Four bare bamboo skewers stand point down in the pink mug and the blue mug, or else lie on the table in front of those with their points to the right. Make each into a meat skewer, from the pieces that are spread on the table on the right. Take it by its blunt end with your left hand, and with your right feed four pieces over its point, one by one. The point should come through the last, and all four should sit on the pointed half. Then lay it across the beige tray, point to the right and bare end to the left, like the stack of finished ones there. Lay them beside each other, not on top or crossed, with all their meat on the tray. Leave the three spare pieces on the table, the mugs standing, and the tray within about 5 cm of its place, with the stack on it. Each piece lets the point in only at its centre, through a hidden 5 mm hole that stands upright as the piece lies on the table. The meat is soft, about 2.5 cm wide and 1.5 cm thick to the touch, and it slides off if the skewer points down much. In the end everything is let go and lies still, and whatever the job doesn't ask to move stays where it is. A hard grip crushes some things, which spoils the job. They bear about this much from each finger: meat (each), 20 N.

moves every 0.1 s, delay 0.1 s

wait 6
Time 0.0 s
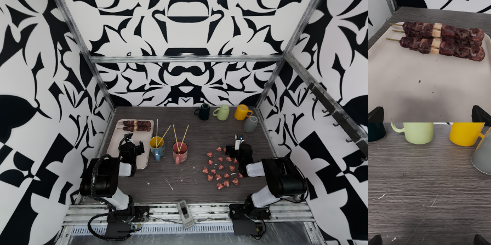C551 R585714378503550586600492501094 L423711379478544587597504523095

R497493497499500500495 L500491500500500500460
R495486494498499500495 L500482500500500500460
R488482484497499500495 L502466500501501500465
R479480477497498500495 L503452503503501500485
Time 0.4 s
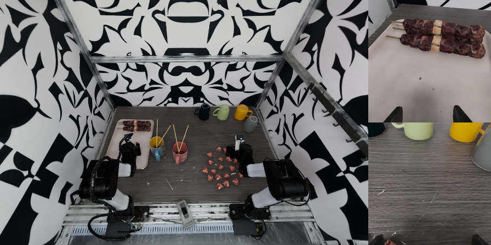C551 R585713377503552585600492501090 L423710378478546586597504523052

R476487473494499500495 L504451504502502500492
R480501468490500500495 L510457501500503500500
R485510466486501500495 L516463497498504500500
R486512466485501500495 L519464496498504501500
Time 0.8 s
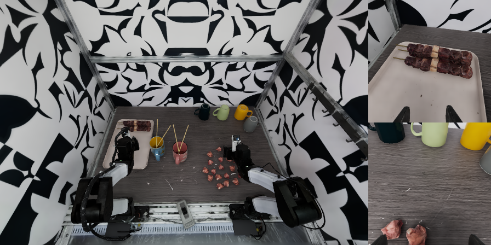C551 R575707369499555584599491507082 L425693379480542589598503520040

R486511468484500500495 L526468495499504501500
R487508472484500500495 L532474494501504501500
R488504477484500500495 L536480492501503501500
R488500481485499500495 L536483492502503501500
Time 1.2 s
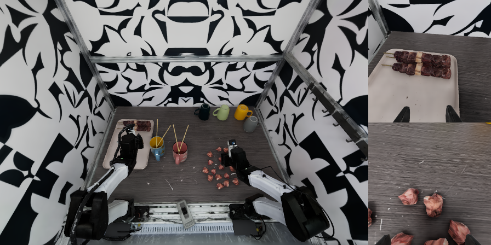C551 R571711360497567574599492511076 L435686377487542590599504513040

R489499482484499501495 L535482493504502501500
R490499482484498501495 L535480494506502500500
R492499486487498501495 L522481497506500500500
R491500486488498501495 L523481498507500500500
